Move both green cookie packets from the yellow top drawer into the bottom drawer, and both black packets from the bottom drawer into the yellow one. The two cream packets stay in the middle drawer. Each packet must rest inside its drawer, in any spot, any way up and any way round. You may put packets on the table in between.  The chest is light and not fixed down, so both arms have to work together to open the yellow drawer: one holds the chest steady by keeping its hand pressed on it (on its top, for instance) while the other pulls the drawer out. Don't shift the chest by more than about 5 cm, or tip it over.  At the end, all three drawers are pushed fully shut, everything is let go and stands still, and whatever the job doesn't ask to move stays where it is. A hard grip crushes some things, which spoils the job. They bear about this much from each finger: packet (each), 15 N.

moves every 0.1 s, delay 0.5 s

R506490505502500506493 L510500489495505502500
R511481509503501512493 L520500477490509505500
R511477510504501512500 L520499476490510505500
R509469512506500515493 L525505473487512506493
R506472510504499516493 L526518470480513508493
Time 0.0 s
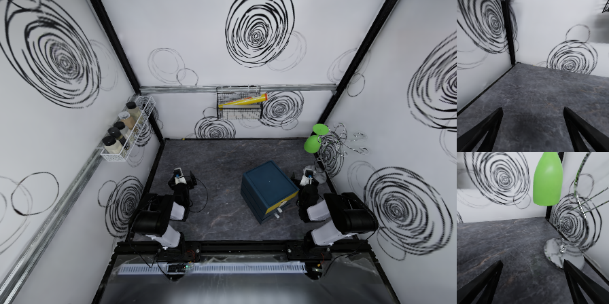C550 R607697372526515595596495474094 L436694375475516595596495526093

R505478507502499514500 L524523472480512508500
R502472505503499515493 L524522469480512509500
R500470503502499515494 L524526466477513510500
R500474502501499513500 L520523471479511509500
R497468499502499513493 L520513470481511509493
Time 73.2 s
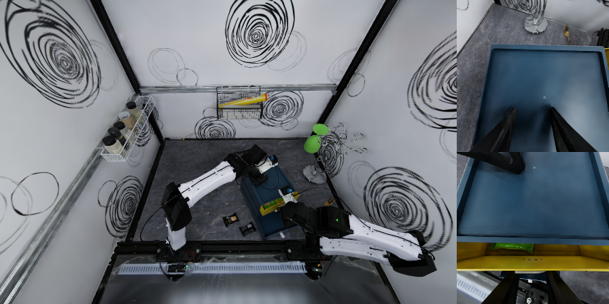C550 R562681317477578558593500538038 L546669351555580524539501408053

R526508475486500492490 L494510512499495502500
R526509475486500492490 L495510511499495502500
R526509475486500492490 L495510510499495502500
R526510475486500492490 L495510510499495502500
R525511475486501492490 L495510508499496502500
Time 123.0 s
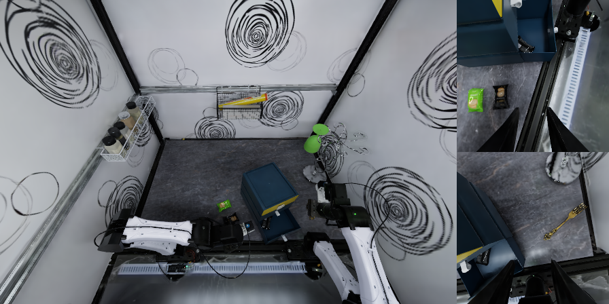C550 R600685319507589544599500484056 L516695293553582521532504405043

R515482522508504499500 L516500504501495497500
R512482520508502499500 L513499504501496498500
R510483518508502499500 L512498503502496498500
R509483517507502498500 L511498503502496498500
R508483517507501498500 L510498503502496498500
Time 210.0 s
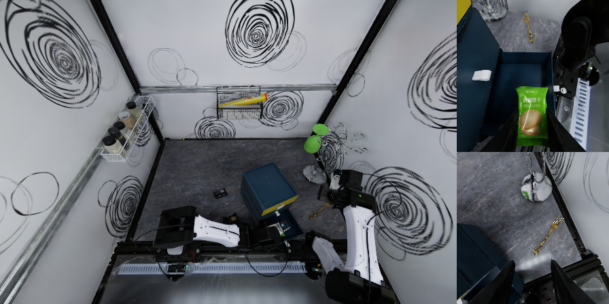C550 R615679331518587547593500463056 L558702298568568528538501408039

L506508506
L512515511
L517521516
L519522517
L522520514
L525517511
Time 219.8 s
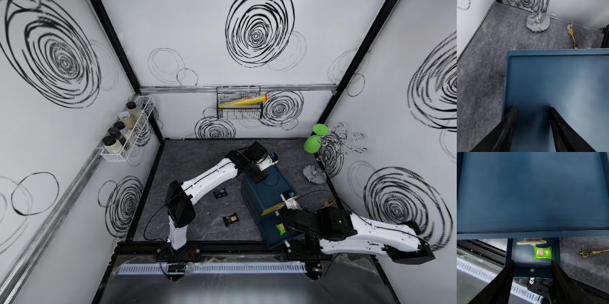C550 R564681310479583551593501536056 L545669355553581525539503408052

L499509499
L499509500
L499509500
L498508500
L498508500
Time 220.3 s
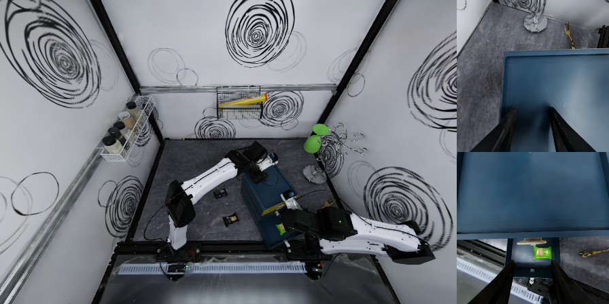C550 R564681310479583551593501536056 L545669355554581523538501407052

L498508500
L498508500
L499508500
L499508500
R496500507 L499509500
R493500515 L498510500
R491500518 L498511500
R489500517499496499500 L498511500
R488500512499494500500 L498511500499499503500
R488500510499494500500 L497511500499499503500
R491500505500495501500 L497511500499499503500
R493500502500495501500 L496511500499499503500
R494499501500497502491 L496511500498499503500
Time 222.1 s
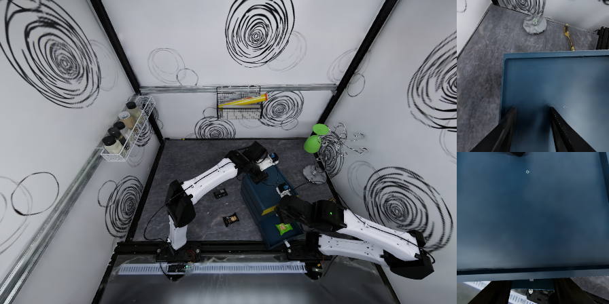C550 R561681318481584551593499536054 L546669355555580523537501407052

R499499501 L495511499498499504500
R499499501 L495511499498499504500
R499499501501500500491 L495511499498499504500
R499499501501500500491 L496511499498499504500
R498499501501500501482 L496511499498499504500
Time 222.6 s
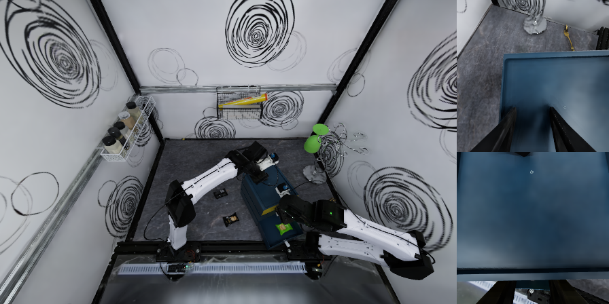C550 R560681317480584550593500537045 L546669355556580523537501407052

R497499500500500501482 L495511499498499504500
R497499500500500501483 L495511499498499504500
R497499500500500501491 L496511499498499504500
R497499501500500501491 L496511499498499504500
R498499501500500501491 L496511499498499504500
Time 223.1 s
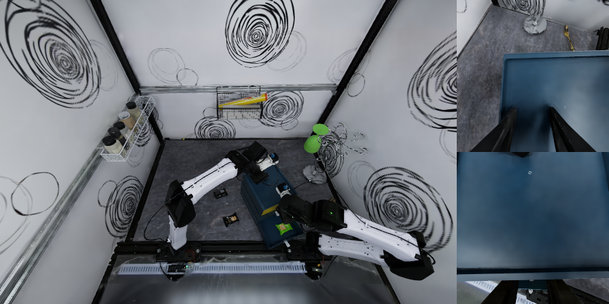C550 R561681318481584551593500537038 L546669355556580523537501407052

R498499501 L495511499498499504500
R497499500 L495511499498499504500
R497499500 L496511499498499504500
R497499501 L496511499498499504500
R498499497500499501490 L496511499498499504500
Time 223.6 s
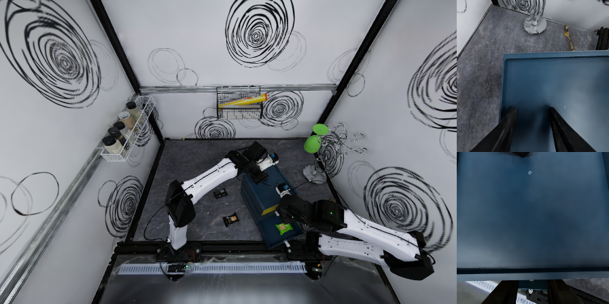C550 R561681318480584551593500537038 L546669355556580523537501407052

R498499492500498501490 L495511499498499504500
R499499488500497501490 L495511499498499504500
R501499484500497501490 L496511499498499504500
R504500480499497501490 L495511499498499504500
R508501479 L495511499498498504500
R510502478498497499490 L495511499498498504500
R510502478498497499490 L495511499498498504500
R510502478498497499490 L494511499498498504500
R510501478498498500490 L494511499498498504500
R508501484 L494511499498498504500
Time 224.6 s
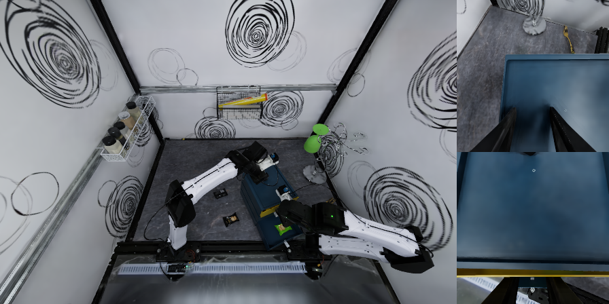C550 R560681315480583552593500537038 L547669355556580523536501407052

R508501485 L494511499498498504500
R507500487498498500490 L494511499498498505500
R507499487 L494511499498498505500
R506499490 L494511499498498504500
R507499491499499500490 L494510500498498504500
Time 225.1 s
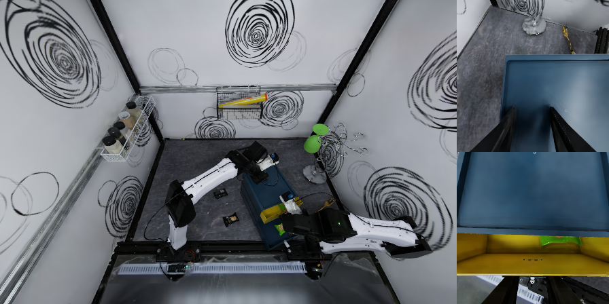C550 R563681308479583552593500538038 L547669355556580523536501407052

R509498492499501500490 L494510500498498504500
R511498492499503500490 L494511499498498504500
R510498494499503500490 L495510499498498504500
R508498497 L495510499498498504500
R507499500 L494510499498498504500
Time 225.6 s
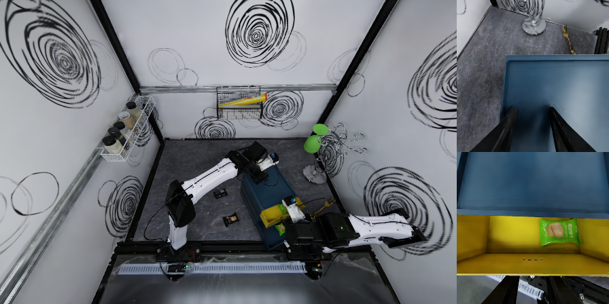C550 R564681304479583552592500538038 L547669355556580523536501407052

R507499500 L494510499498498504500
R507499500 L495510499498498504500
R507499500 L495510499498498504500
R507499500 L494510499498498504500
R506499501 L494510500498498504500
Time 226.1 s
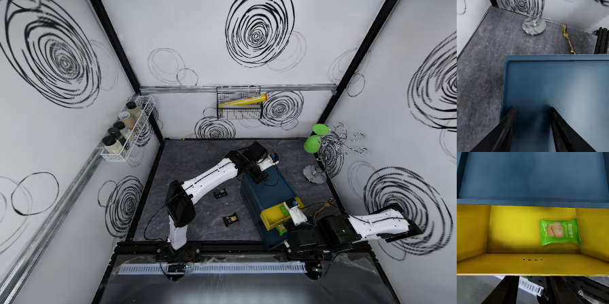C550 R565681302479583552592500538038 L547669355556579523536501407052

R506499501 L494510500498498504500
R506499502 L495510499498498504500
R505500502 L495510499498498504500
R505500502 L494511499498498505500
R504501501 L493511499498498505500
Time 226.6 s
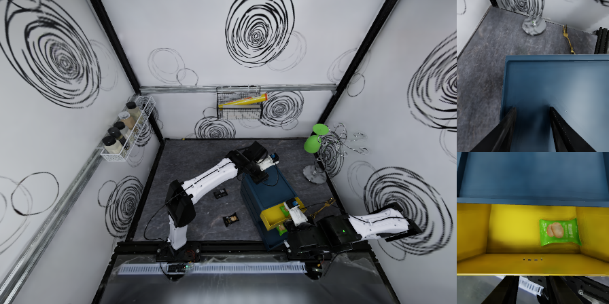C550 R565681302479583551592500538038 L547669355556579523536501407052

R504501501 L493511499498498505500
R503501501 L492511499498498505500
R502500501 L491511499497498505500
L491512498497497506500
L492512498497498506500
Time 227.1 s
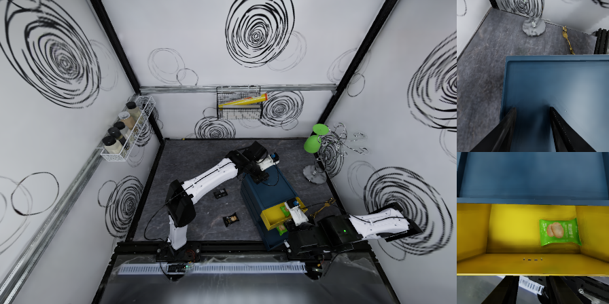C550 R566681302478583551593501537038 L547669355557579523536501407052

R501500501500500499533 L492512497497498506500
R501500501500500499533 L491512498498498506500
R501501501501498498522 L492510498498498505500
R501502500501497496500 L492510498498498505500
R501502500501497496500 L492510499498498505500
R501502500501497496500 L492510498498498505500
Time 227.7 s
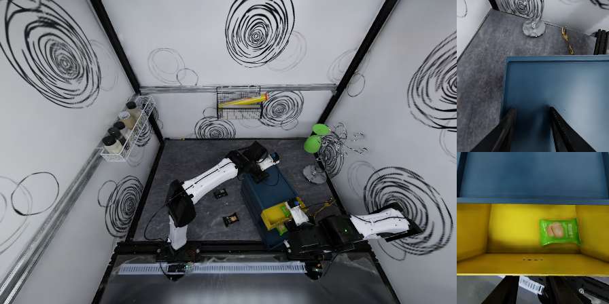C550 R566681302478583551593502536043 L548669355557579523536501407052

R500498494501495497500 L492510498498498505500
R500493487501494497500 L492510498498498505500
R494480486502488499491 L492510499498498505500
R489469489503484501491 L492510498498498505500
R487466495503481501482 L492510498498498505500
R487468498504476499485 L492510498498498505500
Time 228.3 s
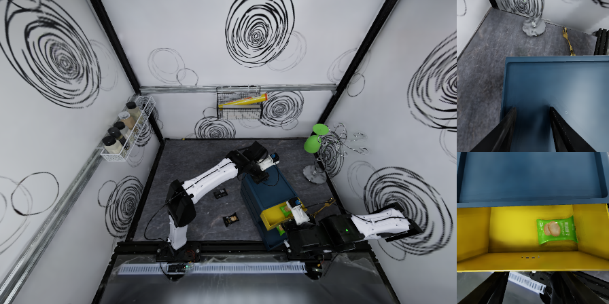C550 R566680302478583551594503535069 L547669355557579523536501407052

R488478501504473494485 L492510499498498505500
R488487502502472492492 L492510498498498505500
R488494501500470490491 L492510498498498505500
R485496499498467491494 L492510498498498505500
R483496497497464492491 L492510499498498505500
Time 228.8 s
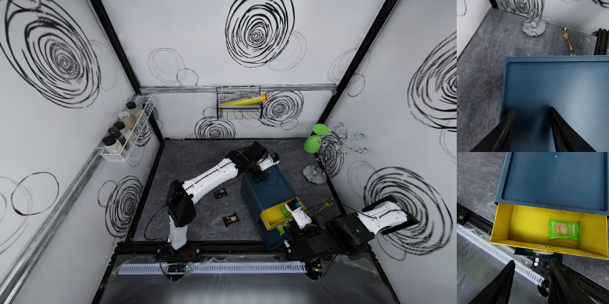C550 R563671297468583546586504552052 L547669355557579523536501407052

R481496496497463492494 L492510499498498505500
R480497496497463492492 L492510498498498505500
R479497497496463493495 L493510498498498505500
R481498499496464494493 L492510498498498505500
R482497499496464495500 L492510498498498505500
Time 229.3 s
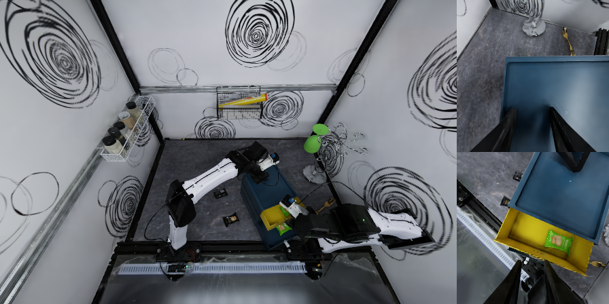C550 R562667301469586540570492571034 L547669355557579523536501407052

R484497499497463496495 L492510499498498505500
R486498499497463496500 L492510498498498505500
R490500500497464496500 L492510498498498505500
R492500500496465496500 L492510498498498505500
R494500500496467497500 L492510499498498505500
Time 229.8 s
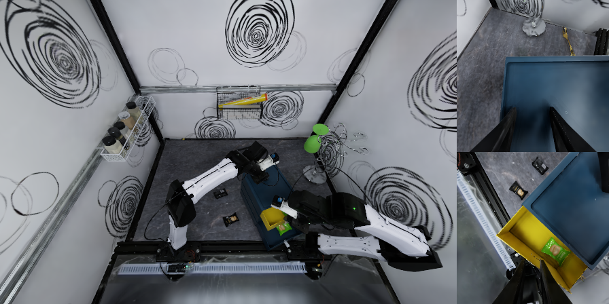C550 R560667304472592525542488590023 L547669355557579523536501407052

R495500499496468498500 L492510499498498505500
R495501497496473499500 L492510498498498505500
R496500497496474500500 L492510498498498505500
R496499498496475500500 L492510498498498505500
R496500499496478500500 L492510499498498505500
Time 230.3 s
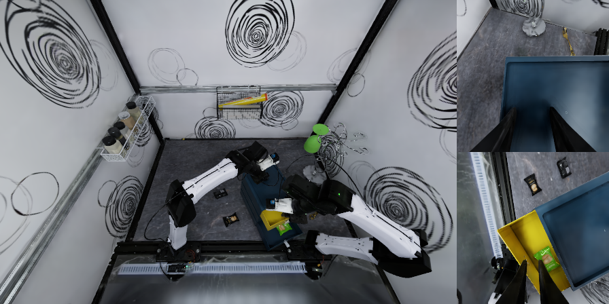C550 R558667308475596512506489599019 L547669355557579523536501407052

R495500496497484501500 L492510498498498505500
R495499494497489502500 L492510498498498505500
R495498493497493503500 L492510498498498505500
R495498493497495504500 L492510499498498505500
R495498494496497504500 L492510498498498505500
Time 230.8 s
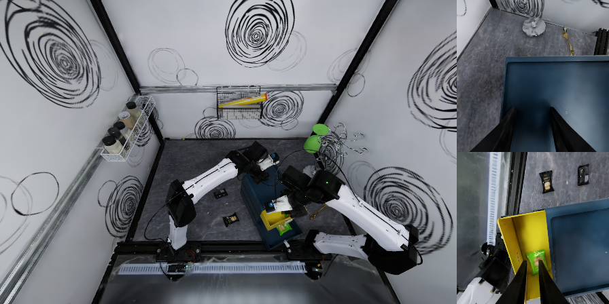C550 R558668311480598503478492597019 L547669355557579523536501407052

R495498494496498504500 L492510498498498505500
R496498495497499503500 L492510498498498505500
R497499496 L492510498498498505500
R498499498 L492510498498498505500
L492510498498498505500
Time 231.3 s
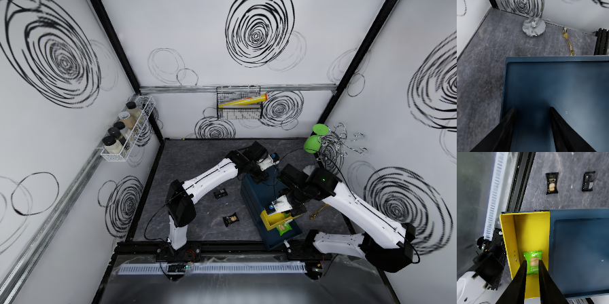C550 R558668312481598501467493594019 L547669355557579523536501407052

L492510499498498505500
L492510499498498505500
L492510498498498505500
R503509500501500498500 L492510498498498505500
R506518499 L492510498498498505500
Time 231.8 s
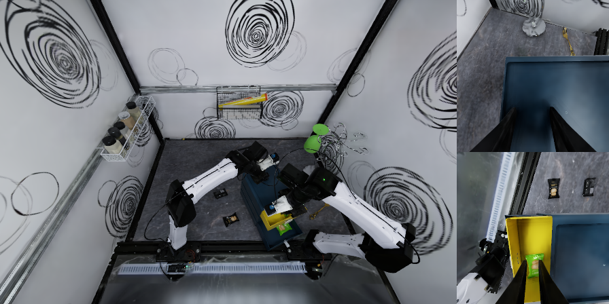C550 R557668311478598498466495594019 L547669355557579523536501407052

R509525498501500497500 L492510499498498505500
R511527498502501496500 L492510498498498505500
R507519500503500497500 L492510498498498505500
R506514500503500498500 L492510498498498505500
R507511498503501499500 L492510498498498505500
R507510497 L492510498498498505500
R506508497502500498512 L492510499498498505500
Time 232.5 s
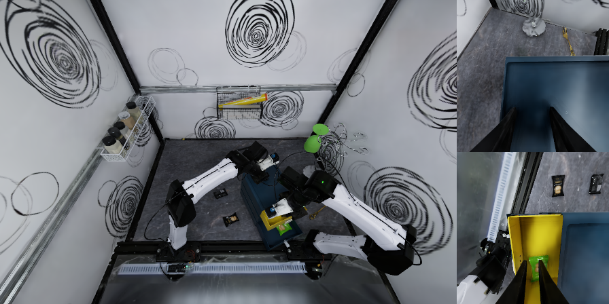C550 R558672309480598496466497594019 L547669355557579523536501407052

R504508497501501497512 L492510499498498505500
R504508497500501497517 L492510499498498505500
R505508497500502497511 L492510498498498505500
R506508497500502497516 L492510498498498505500
R506508496500502497511 L492510498498498505500
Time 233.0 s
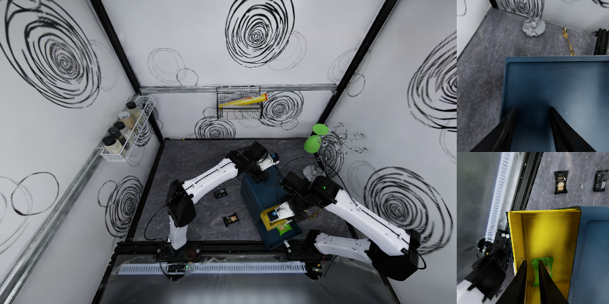C550 R560675308479598498466494594021 L547669355557579523536501407052

R506508495500501497517 L492510498498498505500
R506508495500502497511 L492510498498498505500
R507508495500502497516 L492510498498498505500
R507508496500502497511 L492510498498498505500
R507508496500502496517 L492510498498498505500
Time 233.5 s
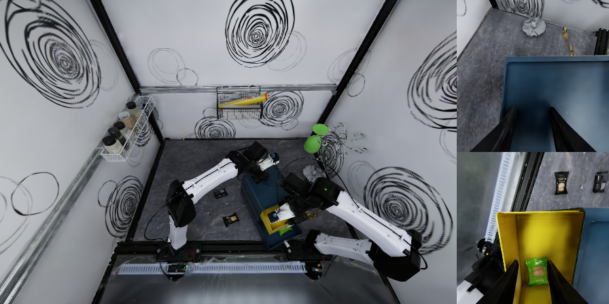C550 R560675307479598499466494594050 L547669355557579523536501407052

R507509495499502496511 L492510498498498505500
R508509495499502496517 L492510499498498505500
R508509494499502496511 L492510499498498505500
R508508495499502496506 L492510498498498505500
R507508496499501496500 L492510498498498505500
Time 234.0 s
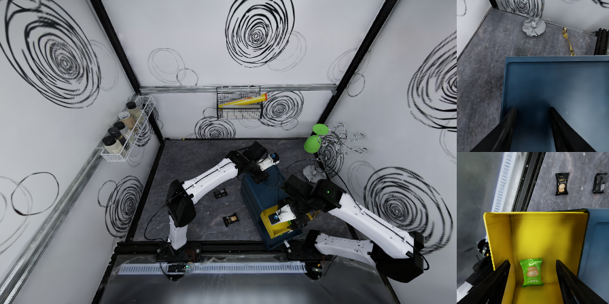C550 R560675306478597500466493594074 L547669355557579523536501407052

R507508497499502496500 L492510498498498505500
R507508497499502496500 L492510499498498505500
R507508497499502496500 L492510498498498505500
R506507498499501496500 L492510498498498505500
R505505499499501497500 L492510498498498505500
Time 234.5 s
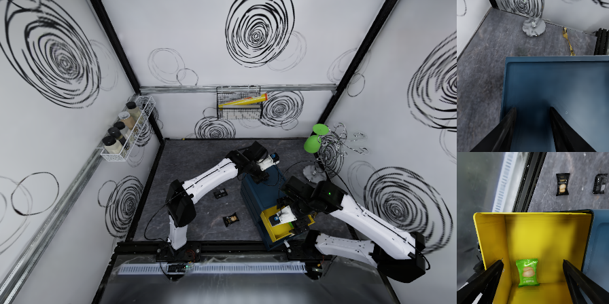C550 R561675305478597500466492594092 L547669355557579523536501407052

R503502500 L492510498498498505500
L492510498498498505500
L492510498498498505500
L492510499498498505500
L492510499498498505500
